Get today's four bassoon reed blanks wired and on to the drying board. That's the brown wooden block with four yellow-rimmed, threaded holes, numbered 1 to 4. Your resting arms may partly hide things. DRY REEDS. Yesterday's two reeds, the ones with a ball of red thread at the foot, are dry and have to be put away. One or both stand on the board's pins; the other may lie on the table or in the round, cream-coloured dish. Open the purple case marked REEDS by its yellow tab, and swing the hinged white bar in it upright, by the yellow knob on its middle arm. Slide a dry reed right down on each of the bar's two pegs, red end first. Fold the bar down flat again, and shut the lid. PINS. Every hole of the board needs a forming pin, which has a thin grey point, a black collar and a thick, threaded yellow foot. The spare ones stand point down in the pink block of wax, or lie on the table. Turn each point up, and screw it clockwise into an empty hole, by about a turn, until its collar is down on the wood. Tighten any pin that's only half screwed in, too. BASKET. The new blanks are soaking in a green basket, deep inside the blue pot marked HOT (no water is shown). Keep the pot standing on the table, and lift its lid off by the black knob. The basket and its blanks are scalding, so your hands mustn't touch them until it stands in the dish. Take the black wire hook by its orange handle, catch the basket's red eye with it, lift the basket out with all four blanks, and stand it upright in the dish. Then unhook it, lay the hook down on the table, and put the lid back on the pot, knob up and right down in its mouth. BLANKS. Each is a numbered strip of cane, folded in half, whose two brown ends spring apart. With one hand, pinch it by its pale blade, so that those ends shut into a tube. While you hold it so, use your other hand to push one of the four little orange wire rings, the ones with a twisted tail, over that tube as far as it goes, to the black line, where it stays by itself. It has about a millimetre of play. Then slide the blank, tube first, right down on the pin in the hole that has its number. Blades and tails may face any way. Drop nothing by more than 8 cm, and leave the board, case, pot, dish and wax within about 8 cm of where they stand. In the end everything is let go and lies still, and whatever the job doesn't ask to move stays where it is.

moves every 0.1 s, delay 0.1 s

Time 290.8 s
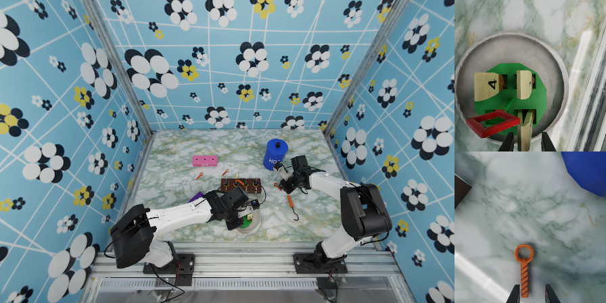C551 R568713370475591534580499560021 L512701323540591511528500404024

R496515495497499499500 L503514504501498502500
R497514493497500499500 L501511504500498502500
R499511493497500499500 L500507504500497502500
R499509494 L499506504500497502500
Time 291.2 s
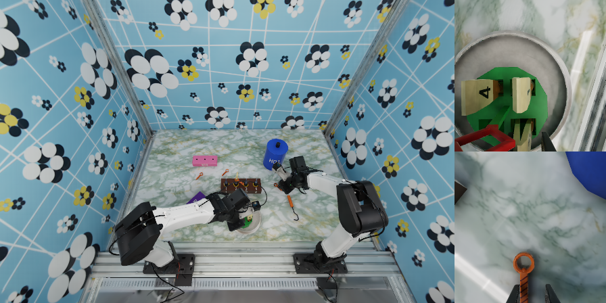C551 R568716371475591534579499561021 L514704324540591511527500404024

R499509493 L499505504500497502500
R499509492 L498505503500497503500
R499508493 L498505503500498503500
R499508493 L498505503500498503500
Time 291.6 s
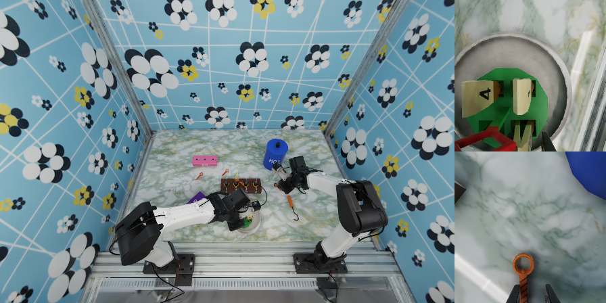C551 R567716371475591534579499561021 L514704324540591511528500404024

R500508493497500499478 L499504503500498502476
R501506494498501499478 L499501503501498501476
R502503496499501499493 L500499502501499500491
R503504496 L500499501500500500492
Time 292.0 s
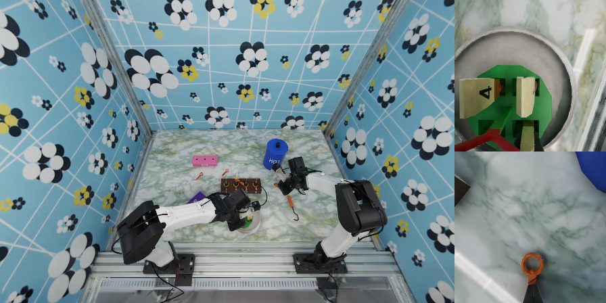C551 R567717370474591533579500561000 L513705324538592512529500404008

R503504496 L501499501500500500492
R503504496 L501499501500500500492
R503504496
R503504496
R503504496
R503504496
R503504496
R503504496
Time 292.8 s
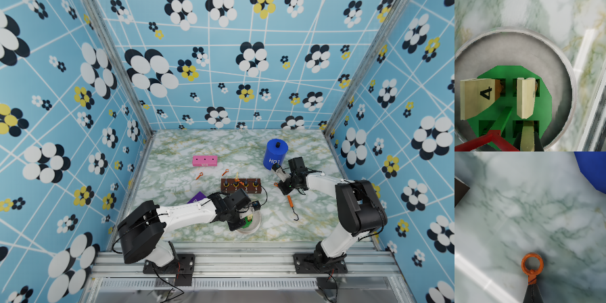C551 R567717370474591533579500561000 L513705324537592512529500404008

R503504496
R503504496
R503503496
R503504496
R503504496498500499524
R503504495498500499524
R504503493497500498517
R504499493497500498500
R506491491
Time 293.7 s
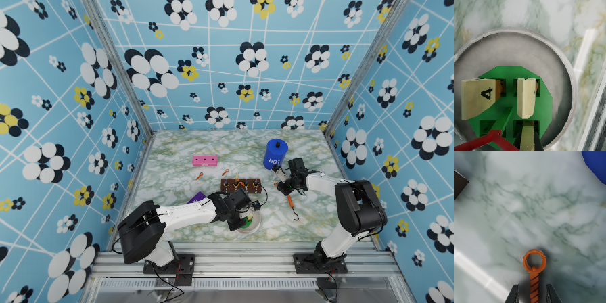C551 R567718369475591532579501561023 L513705324537592512529500404008

R507484489498500499500
R508475489
R508468490
R507469496503499500500
